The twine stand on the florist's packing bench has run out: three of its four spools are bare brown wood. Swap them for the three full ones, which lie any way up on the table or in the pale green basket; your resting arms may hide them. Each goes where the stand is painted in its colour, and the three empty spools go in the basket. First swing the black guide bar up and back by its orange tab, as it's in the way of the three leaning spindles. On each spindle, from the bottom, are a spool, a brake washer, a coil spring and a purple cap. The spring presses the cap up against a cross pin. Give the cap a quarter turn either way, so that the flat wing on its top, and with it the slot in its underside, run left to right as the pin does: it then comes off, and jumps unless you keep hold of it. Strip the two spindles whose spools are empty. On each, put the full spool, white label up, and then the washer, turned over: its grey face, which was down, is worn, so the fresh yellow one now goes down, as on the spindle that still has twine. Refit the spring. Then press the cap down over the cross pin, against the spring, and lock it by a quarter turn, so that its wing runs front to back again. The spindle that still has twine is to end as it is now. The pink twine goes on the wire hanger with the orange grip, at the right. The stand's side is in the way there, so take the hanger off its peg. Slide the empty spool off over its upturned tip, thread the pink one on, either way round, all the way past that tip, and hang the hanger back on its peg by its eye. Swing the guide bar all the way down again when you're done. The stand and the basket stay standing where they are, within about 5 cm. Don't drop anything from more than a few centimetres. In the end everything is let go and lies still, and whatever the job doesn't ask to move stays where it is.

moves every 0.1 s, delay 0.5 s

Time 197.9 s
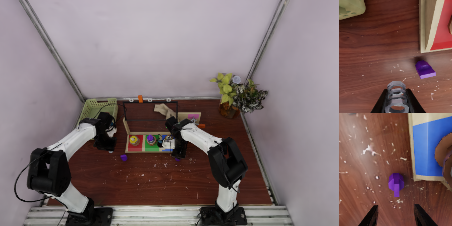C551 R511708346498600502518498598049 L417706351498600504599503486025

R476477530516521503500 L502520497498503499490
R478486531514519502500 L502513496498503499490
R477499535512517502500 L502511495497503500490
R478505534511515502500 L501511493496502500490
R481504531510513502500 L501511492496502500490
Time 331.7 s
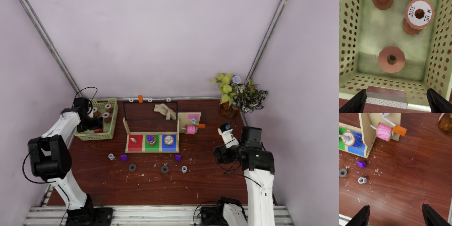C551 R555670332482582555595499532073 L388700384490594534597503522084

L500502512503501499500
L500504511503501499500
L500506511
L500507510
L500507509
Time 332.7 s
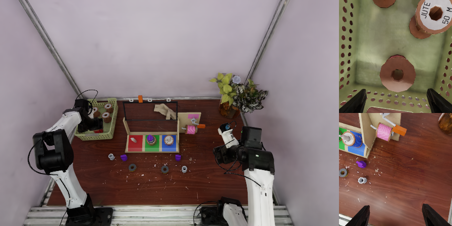C551 R555670332482582555595499532073 L384708388491595531598503521084

L502502503
L501502503
L501502502
hold
hold
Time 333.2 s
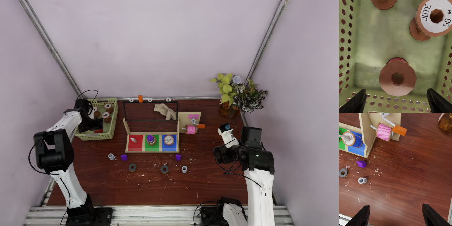C551 R555670332482582555595499532073 L384709389491594532598503521084

L500498501
L499498500
L499498500
hold
L500498500
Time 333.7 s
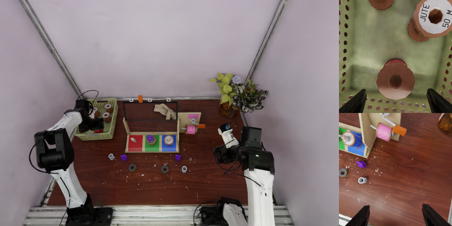C551 R555670332482582555595499532073 L385710390492594532598501521084

L500498500
hold
R489503500500498500500
R477508499499496499500
R466512499498495499500
R465513500498498498500
R469510502499501498500
R470511504499502498500
R470511506499503498500
R469512506499503498500
R468514507498502498500
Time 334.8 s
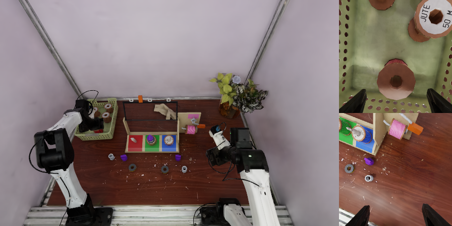C551 R546673331477584550591500542073 L384710390492594533598501521084

R467513507499502498500
R467512507500502499500
R465511506500501499500
R464511506500501499500
R464511507500500499500
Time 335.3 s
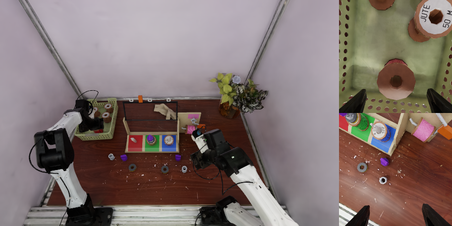C551 R530678330475586545587499549073 L384710390492594533598501521084

R462509508500500499500
R460505509501499500500
R459502509502499501500
R458502509502498501500
R457503509502498501500
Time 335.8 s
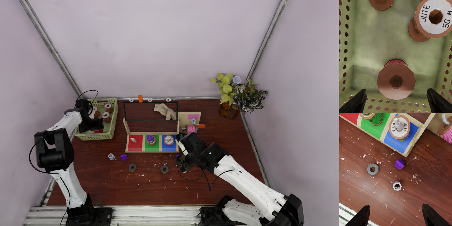C551 R514687329477589538584499555073 L384710390492594533598501521084

R457504509501498501500
R457505508501497501500
R457505507501497500500
R457505506500497500500
R456506506500496500500
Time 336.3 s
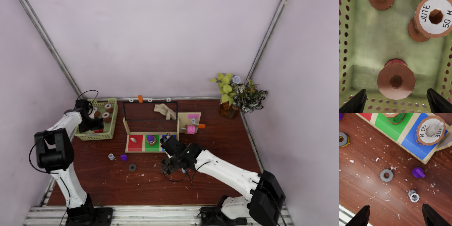C551 R499693328478592533580498560073 L384710390492594533598501521084

R457507506500496500500
R458508505499496500500
R457509503499496500500
R456509502498495499500
R457510501498495499500
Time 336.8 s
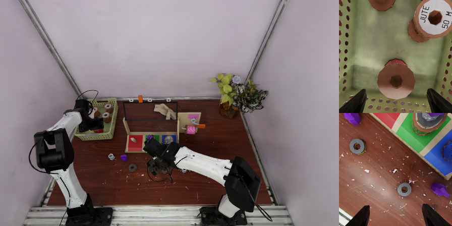C551 R482699329477593529576498565073 L384709390492594533598501521084

R458513501497495499500
R462516500496495498500
R467516499496495497500
R476519500497496497500
R485520500498497497500
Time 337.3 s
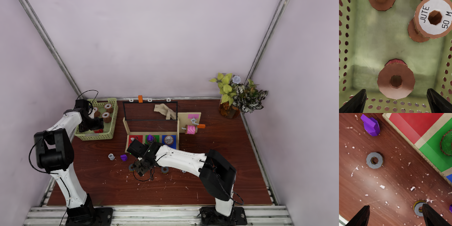C551 R465704330476594526571498570074 L384709390492594533598501521084

R491520502498498498500
R490517503
R490510504
R491507505
R492506505
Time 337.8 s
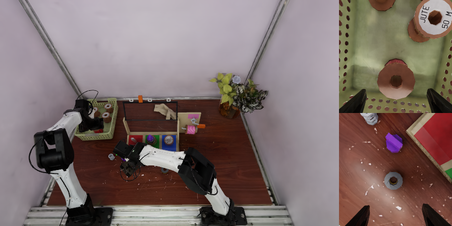C551 R451710330476594522568500574074 L384709390492594533598501521084

R493508506
R494510506
R495511507
R495510506
R496508505
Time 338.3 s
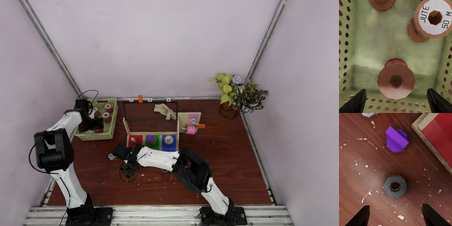C551 R449716330477595521567500574074 L384709390492594533598501521084

R497505504
R498503504
R498503504
R499503504
R499503504
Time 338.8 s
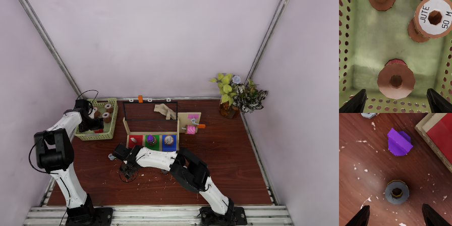C551 R448719331477595521567500574074 L384709390492594533598501521084

R499502504
R499501503
hold
hold
hold
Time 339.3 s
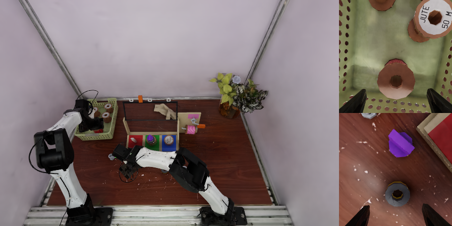C551 R447720331476595521566500575074 L384709390492594533598501521084

R502501499
hold
hold
hold
R500507501
